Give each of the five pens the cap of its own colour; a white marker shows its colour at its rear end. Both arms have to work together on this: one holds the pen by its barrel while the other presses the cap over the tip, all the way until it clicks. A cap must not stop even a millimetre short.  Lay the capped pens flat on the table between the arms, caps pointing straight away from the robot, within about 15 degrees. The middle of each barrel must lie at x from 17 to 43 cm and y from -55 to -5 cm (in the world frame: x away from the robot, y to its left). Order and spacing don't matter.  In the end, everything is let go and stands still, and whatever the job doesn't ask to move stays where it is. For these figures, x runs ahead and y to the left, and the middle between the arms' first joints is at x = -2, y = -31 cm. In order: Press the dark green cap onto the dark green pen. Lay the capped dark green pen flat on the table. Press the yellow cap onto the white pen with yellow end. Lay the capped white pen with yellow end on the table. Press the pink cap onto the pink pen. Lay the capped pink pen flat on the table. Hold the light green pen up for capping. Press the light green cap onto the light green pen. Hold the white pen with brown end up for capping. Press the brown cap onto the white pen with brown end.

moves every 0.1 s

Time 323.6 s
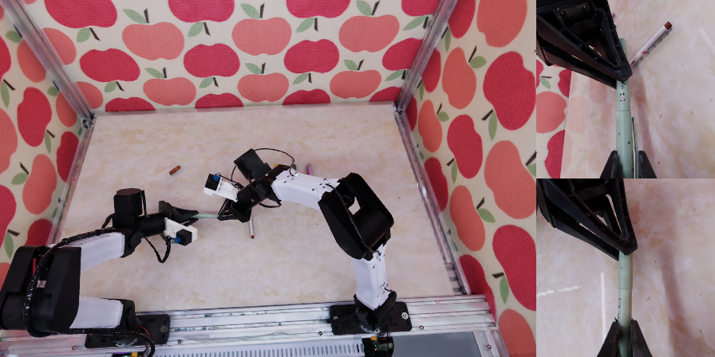C558 R465712354425565487506526596010 L453711354578545543492576435016

R498499502 L502499499
R498499502 L502500499
R498499502 L502500499
R498499502 L502500499
R498499502 L502500499
R498499502 L502500498
R498500502 L502500498
R498500501 L502500498
R498500501 L502501498
R498500501 L502501498499500500521
R498500501 L502501498499500500521
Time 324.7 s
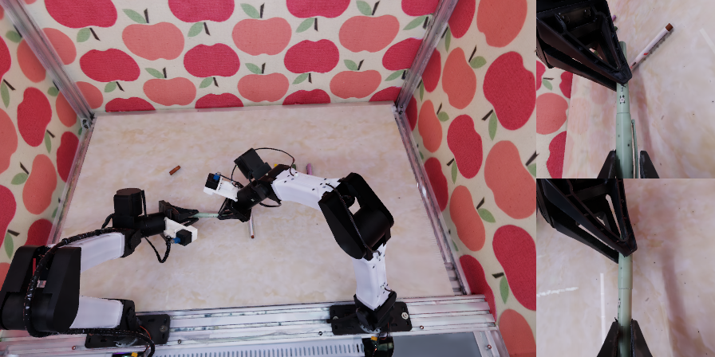C558 R464710355423563489505523597010 L455709352582542540492576436027

R498500501 L501501499499500500517
R506509493495501496491 L487509509499491506500
R512517488492501492491 L482512514499488508500
R513518487491501492491 L482513514499488509500
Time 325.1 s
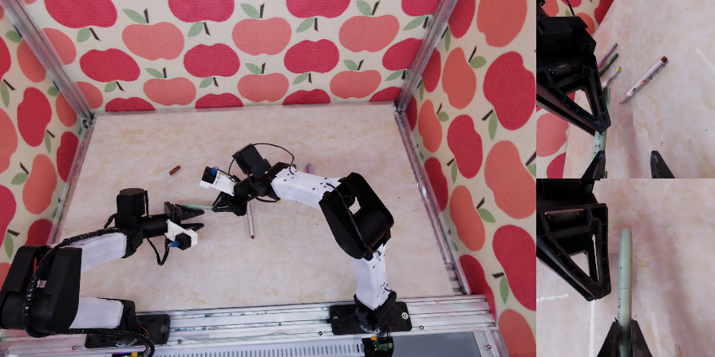C558 R461707358420560492504518598010 L458707349586537534492576436036

R512517487491501492491 L482507509499488509500
R512516488492501492491 L484501502499489509500
R513506493494504494491 L482497498496488508500
R513494500497508496491 L478498496492486508500
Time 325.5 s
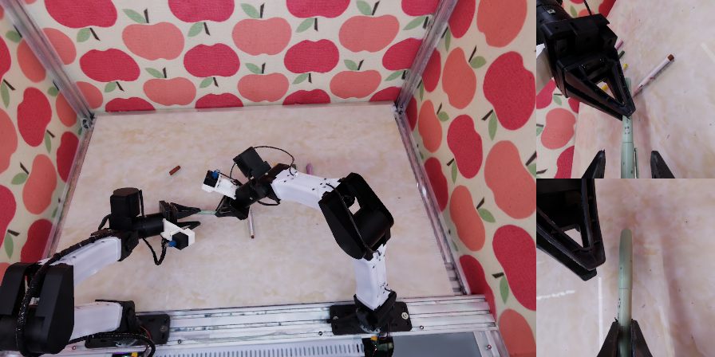C558 R464711355424564489507525597010 L456702349585538538494578437036

R517489513502520497491 L469511515482478508500
R521482526507531498491 L463520534474471508500
R528485541512545498491 L454527561466462506500
R531489555515555498491 L446531575461456504500
